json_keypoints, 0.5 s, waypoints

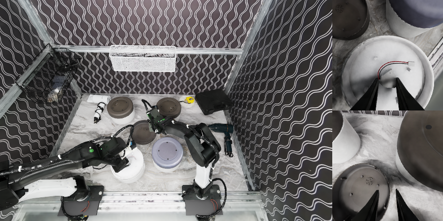R 378 -57 78, 58 17 -80, 22 -98 -5, 34. L 125 87 109, 19 -36 -91, -78 -62 8, 35. Camera -153 -94 885, 62 -3 -78, -1 -100 3
{"right": {"points": [308.3, -76.9, 174.1, 372.0, -30.3, 79.8, 383.8, -83.3, 77.2]}, "left": {"points": [101.9, 130.2, 218.9, 103.4, 69.9, 111.6, 146.1, 103.6, 107.1]}}

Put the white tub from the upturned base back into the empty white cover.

{"right": {"points": [308.0, -75.4, 146.0, 365.6, -32.7, 46.2, 377.5, -85.1, 45.0]}, "left": {"points": [105.8, 129.1, 215.5, 118.4, 76.3, 106.5, 148.0, 105.4, 103.7]}}
